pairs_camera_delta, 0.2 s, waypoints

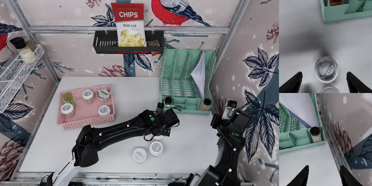R 414 126 793, 24 -22 94, 95 24 -19, 54. L 94 173 817, 15 16 98, 96 19 -18, 80. Camera 877, 0 -64 -77

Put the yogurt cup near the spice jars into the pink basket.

R: position x=-1 y=+0 z=+1 rotation rx=+0.0 ry=+0.1 rz=+0.0 grip=+1 | L: position x=+4 y=+16 z=+16 rotation rx=+0.2 ry=-0.8 rz=+0.2 grip=-1
